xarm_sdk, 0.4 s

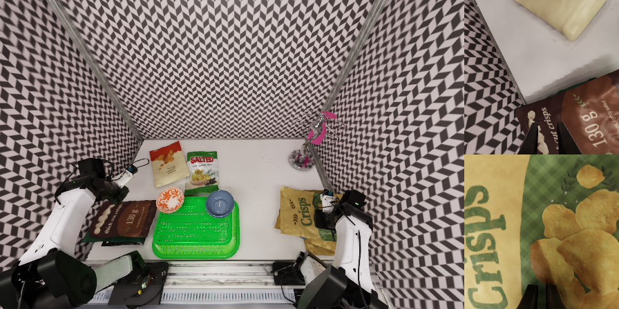R 173 -416 94, 30 -8 -95, -18 -98 3, 6. L 277 420 162, 41 17 -89, -45 -82 -37, 19. Camera -45 -55 793, 64 1 -77, 0 -100 -1
right.set_servo_cartesian([173.2, -416.3, 94.0, 178.3, -17.8, -9.8])
right.set_gripper_position(61)
left.set_servo_cartesian([277.1, 419.9, 162.1, -157.8, -15.0, -34.8])
left.set_gripper_position(180)

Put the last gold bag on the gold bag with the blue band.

right.set_servo_cartesian([176.9, -414.0, 73.9, 180.4, -17.9, -9.9])
right.set_gripper_position(45)
left.set_servo_cartesian([277.1, 420.0, 161.9, -157.8, -15.0, -34.7])
left.set_gripper_position(200)
